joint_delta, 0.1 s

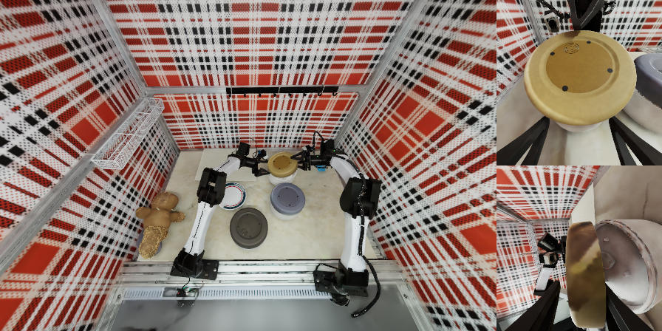R joints 1 138 119 -44 -67 30, 531 -144 158, 18 92 -34, -7 -34 -94, 52. L joints -16 146 118 -21 62 45, 523 0 98, 6 -93 -36, -100 -6 0, 85. Camera -49 62 796, 64 6 -77, 8 -100 -1

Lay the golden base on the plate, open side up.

R500500500500500500458 L500499502500501502501
